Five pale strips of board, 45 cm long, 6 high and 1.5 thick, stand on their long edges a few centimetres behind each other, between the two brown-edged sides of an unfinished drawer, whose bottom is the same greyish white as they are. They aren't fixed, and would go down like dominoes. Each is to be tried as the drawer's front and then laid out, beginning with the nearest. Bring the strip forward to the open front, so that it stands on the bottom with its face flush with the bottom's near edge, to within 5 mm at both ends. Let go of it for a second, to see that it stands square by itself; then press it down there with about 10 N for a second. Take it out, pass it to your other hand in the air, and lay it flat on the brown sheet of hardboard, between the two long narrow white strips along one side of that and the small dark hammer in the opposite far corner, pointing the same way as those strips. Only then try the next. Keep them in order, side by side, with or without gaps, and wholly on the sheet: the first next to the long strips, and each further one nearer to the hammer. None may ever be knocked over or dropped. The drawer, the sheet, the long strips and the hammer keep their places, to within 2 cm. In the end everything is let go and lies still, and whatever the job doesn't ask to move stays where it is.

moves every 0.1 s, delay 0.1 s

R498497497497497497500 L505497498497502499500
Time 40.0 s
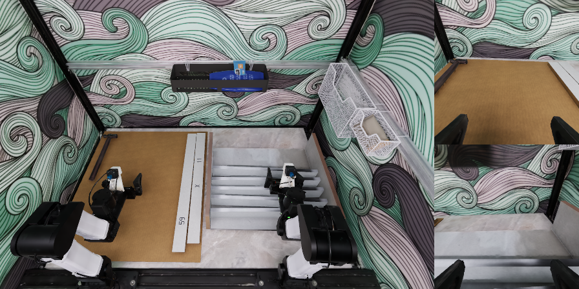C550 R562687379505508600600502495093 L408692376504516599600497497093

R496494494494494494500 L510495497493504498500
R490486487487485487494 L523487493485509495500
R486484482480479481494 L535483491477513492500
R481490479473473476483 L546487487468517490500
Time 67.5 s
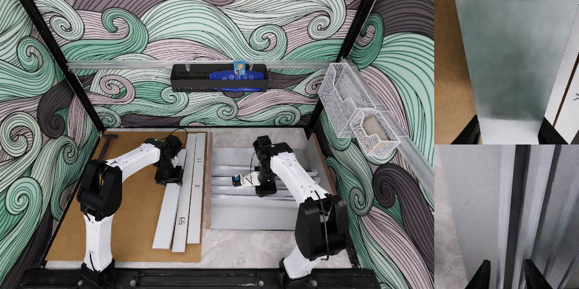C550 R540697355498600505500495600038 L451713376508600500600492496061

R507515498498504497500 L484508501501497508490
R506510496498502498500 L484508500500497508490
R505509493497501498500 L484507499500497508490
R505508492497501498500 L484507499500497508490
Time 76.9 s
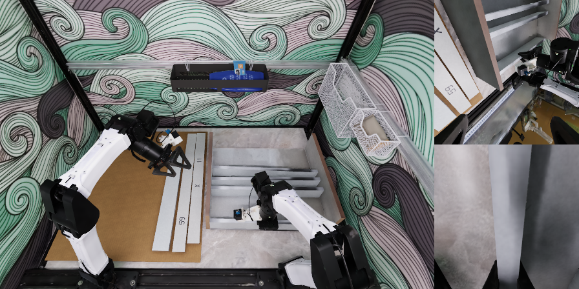C550 R541711331501600503503497600017 L469658357572567482564426482092

R500503499499499500517
R500502498
R500502498
R500502497
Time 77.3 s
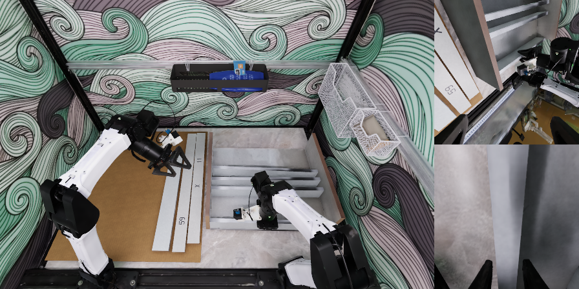C550 R541711331501600504503496600033 L469658357572567482564426482092

R500494497
R500484497
R500474497
R500466499
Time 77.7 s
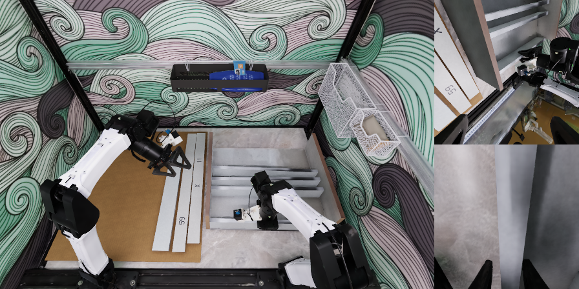C550 R541710331501600502503498600033 L469658357572567482565426482092

R500470498
R501477495
R502486493498500500467
R502490494499500500467
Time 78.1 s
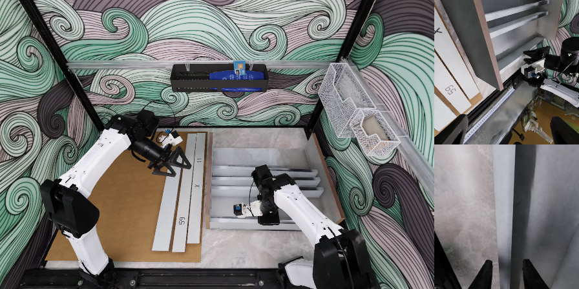C550 R541703331501600502502498600014 L469658357572567482565426482092

R501492497500500501486
R500492499
R500492500
R499492500
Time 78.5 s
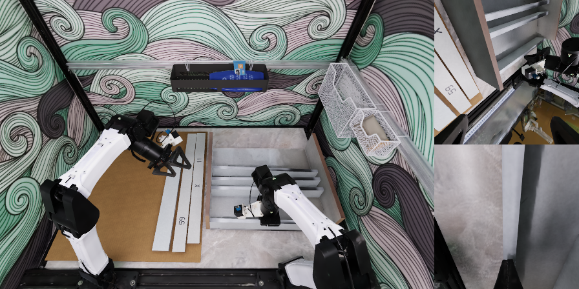C550 R542703330502600501502499600000 L469658357572567482565426482092

R499497500
R499505499
R499510499
R499515499
